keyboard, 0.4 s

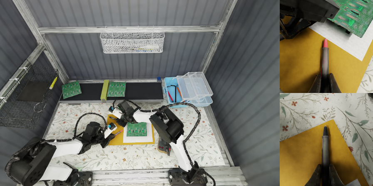R -157 871 466, -56 79 25, 41 0 91, 11. L -187 871 349, 56 71 42, 60 0 -80, 12. Camera 891, -1 78 63, 100 1 0

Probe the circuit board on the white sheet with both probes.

R> d15 r59 s14 k5 e1 l5 x11 L> w1 x12
